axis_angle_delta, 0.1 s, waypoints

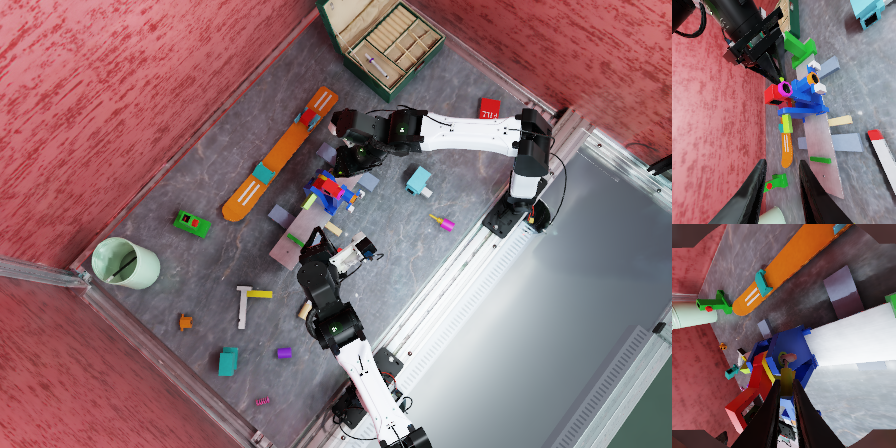R 375 -34 161, 30 45 -84, -34 -78 -53, 11. L 300 119 215, 61 -61 -51, -61 4 -79, 31. Camera 149 255 1323, 13 -16 -98, -77 -64 0

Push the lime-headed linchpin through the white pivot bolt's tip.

right position: -0.7 -0.3 1.0; rotation: 0.23 0.94 -0.24 9.6; gripper: 0.0
left position: 2.8 -0.5 -2.5; rotation: -0.70 0.24 -0.67 21.3; gripper: 3.2
